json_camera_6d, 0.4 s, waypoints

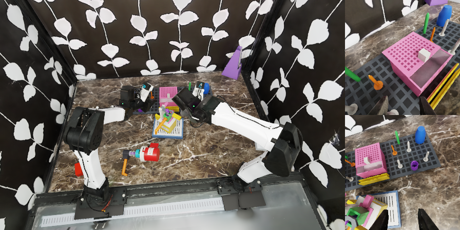R 93 -36 812, 6 -19 98, 97 23 -1, 36. L -114 -88 994, 58 -29 76, 75 57 -35, 37. Camera 880, -1 -55 -84
{"right": {"position": [0.093, -0.036, 0.812], "rotation": [0.225, -0.954, -0.201, 0.973, 0.232, -0.015], "gripper": 0.036}, "left": {"position": [-0.114, -0.088, 0.994], "rotation": [0.325, -0.771, -0.547, 0.745, 0.565, -0.354], "gripper": 0.037}}

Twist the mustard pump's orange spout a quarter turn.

{"right": {"position": [0.016, -0.005, 0.793], "rotation": [0.423, -0.896, -0.133, 0.900, 0.433, -0.055], "gripper": 0.036}, "left": {"position": [-0.061, -0.105, 0.998], "rotation": [0.367, -0.723, -0.586, 0.595, 0.666, -0.449], "gripper": 0.036}}
